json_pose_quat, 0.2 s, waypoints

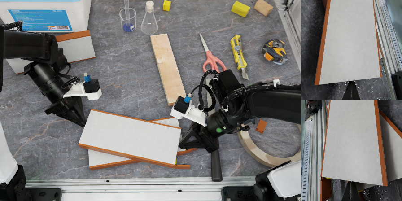R 141 -112 41, -23 71 -67, 84 -20 -50, 0. L 207 169 42, -53 -54 -66, -84 20 51, 0. Camera -119 -8 727, 50 -2 -87, -1 -100 2
{"right": {"position": [0.141, -0.112, 0.041], "rotation": [0.395, -0.768, -0.493, -0.106], "gripper": 0.000}, "left": {"position": [0.207, 0.169, 0.042], "rotation": [0.413, 0.633, -0.655, 0.011], "gripper": 0.000}}

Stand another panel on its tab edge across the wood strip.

{"right": {"position": [0.150, -0.097, 0.050], "rotation": [0.405, -0.751, -0.503, -0.137]}, "left": {"position": [0.207, 0.154, 0.047], "rotation": [0.429, 0.630, -0.647, 0.026]}}
